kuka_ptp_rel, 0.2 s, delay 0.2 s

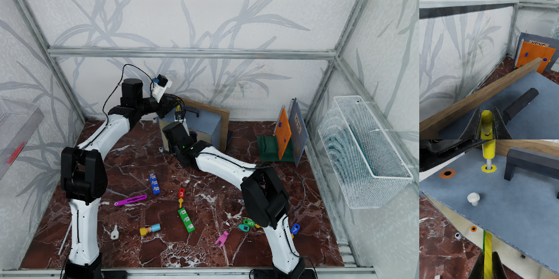R joints 45 120 99 -16 30 19, 468 46 200, 85 14 -51, 16 -99 0, 6. L joints -11 126 114 -7 45 12, 577 66 283, 51 -82 -26, -85 -53 2, 12. Camera -151 -43 902, 65 -2 -76, -1 -100 2

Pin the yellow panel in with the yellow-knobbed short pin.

R: GRIP(0.0)
L: PTP_REL {A1 0.00, A2 0.14, A3 -0.61, A4 0.04, A5 -0.18, A6 -0.08}
L: GRIP(0.0)
